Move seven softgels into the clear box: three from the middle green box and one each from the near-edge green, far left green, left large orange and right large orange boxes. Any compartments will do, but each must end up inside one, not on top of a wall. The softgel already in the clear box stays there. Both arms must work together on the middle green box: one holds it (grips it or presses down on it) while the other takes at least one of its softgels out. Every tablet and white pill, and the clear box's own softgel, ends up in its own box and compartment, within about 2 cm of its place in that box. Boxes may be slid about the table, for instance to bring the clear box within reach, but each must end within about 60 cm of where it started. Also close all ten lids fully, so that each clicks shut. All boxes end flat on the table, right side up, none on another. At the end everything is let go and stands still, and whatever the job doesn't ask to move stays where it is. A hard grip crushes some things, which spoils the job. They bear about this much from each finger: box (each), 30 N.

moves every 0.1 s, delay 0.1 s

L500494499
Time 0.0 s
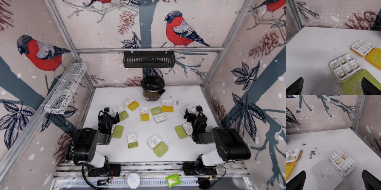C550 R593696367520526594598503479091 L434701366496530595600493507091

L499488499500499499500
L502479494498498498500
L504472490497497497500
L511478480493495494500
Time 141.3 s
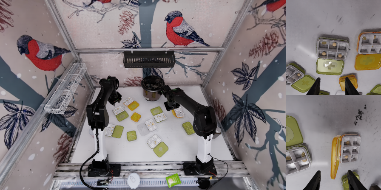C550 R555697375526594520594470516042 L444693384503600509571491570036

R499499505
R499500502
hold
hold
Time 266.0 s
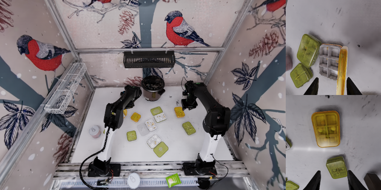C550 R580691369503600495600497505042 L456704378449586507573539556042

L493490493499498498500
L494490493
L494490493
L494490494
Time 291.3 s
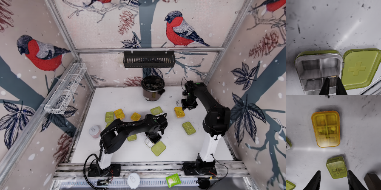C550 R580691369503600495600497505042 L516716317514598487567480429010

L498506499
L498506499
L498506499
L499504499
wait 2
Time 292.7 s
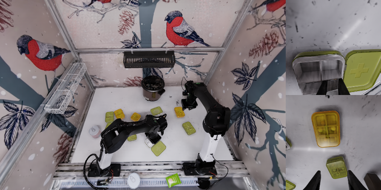C550 R580691369503600495600497505042 L516718316514598486568481429016

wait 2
L501499501
L501500502
L501502502
L501503502500500501500
L501505501
L500506501499500502500
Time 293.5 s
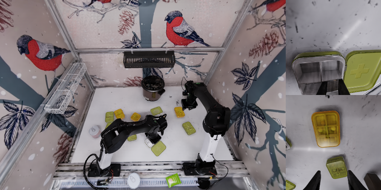C550 R580691369503600495600497505042 L516718316514598486568481429016

L500506500
L500505501
L501504501
L501503501
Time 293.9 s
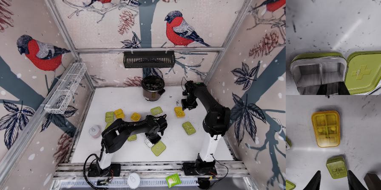C550 R580691369503600495600497505042 L516719316513598486568481430016

L501503501
L501503501
L501503501
L501503501
L501503501
L500503501
L501502501
L501502500
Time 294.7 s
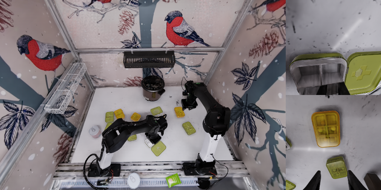C550 R580691369503600495600497505042 L516719316512598485568481430016

L501502500
L501502501
L500502501
L500502500
L500502500
L500502499
L499502500
L499502500500500501494
L499502500500500501494
hold
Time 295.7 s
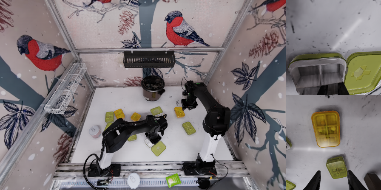C550 R580691369503600495600497505042 L516719316512598485569480430012

L499502500
L499502501
L499502501
L498503501
L498504501
L498505501
L498506501
L498506501
L499505501
L498505501
L498506501
L498505501500500502495
L499506501500500502495
L499506501
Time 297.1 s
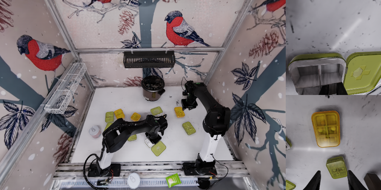C550 R580691369503600495600497505042 L516719316512598484569480430008

L498506501
L498506501
L498506501
L499504502501501500500
L499501502
L501494503503501498500
L503487503504501496500
L504479504505501494500
L505471506507500491500
L505469506507500491500
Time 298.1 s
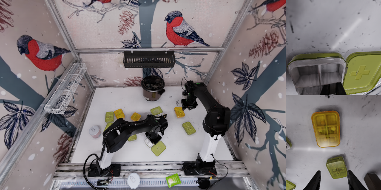C550 R580691369503600495600497505042 L517718317513598485569480430008

L504468505507501491500
L503472503505501493500
L501477501504501495500
L499480500503501496500
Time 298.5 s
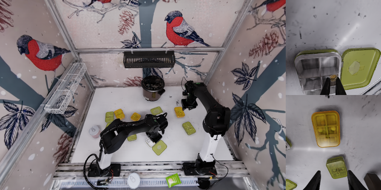C550 R580691369503600495600497505042 L518715318518598488568479429008

L499480500503501497500
L499480500503500497500
L499480500503500497500
L498482500502500497500
L497487499
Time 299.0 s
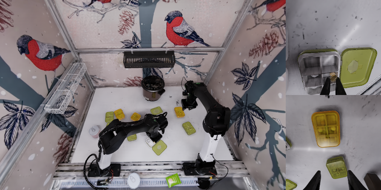C550 R580691369503600495600497505042 L519712318521597491567479429008

L497495498
L497501497
L498503498
L499503499
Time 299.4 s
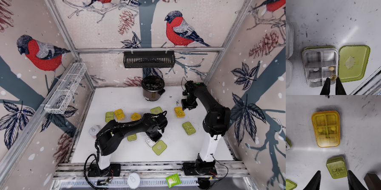C550 R580691369503600495600497505042 L518710318521597491567479429008

L500502500
L500502500
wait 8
L499497502501502500500
L499493503501503501500
L496491512503507502500
L495489520505511504500
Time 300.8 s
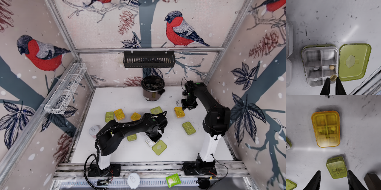C550 R580691369503600495600497505042 L517710318519598490566480427008

L492490538507514506500
L488494549508516508500
L485498551507515509500
L484499546506514510500
